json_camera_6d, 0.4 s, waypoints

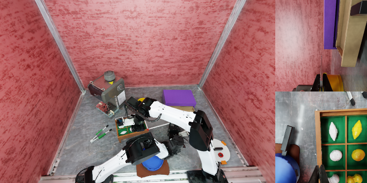R -26 235 716, -31 73 61, -26 -68 68, 0. L 236 202 801, 9 -73 68, 1 68 73, 3. Camera 803, -2 -70 -71
{"right": {"position": [-0.026, 0.235, 0.716], "rotation": [-0.915, -0.057, -0.399, -0.255, -0.685, 0.682], "gripper": 0.000}, "left": {"position": [0.236, 0.202, 0.801], "rotation": [0.996, 0.059, -0.069, 0.010, 0.683, 0.730], "gripper": 0.003}}

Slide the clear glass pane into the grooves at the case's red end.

{"right": {"position": [-0.030, 0.244, 0.727], "rotation": [-0.905, -0.063, -0.421, -0.264, -0.694, 0.670], "gripper": 0.000}, "left": {"position": [0.237, 0.203, 0.801], "rotation": [0.997, 0.049, -0.061, 0.011, 0.689, 0.725], "gripper": 0.000}}
